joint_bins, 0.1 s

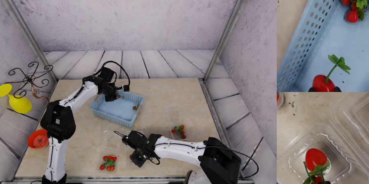R joints 60 83 45 -37 -2 8, 143 -58 52, 13 25 -96, 79 -62 -6, 0. L joints -23 127 115 -51 8 60, 486 70 126, 36 -32 -88, -93 -14 -33, 17. Camera -131 -67 874, 66 0 -75, 0 -100 -1

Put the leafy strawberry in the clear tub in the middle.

128 131 125 134 128 127 0 128 128 128 128 128 128 33
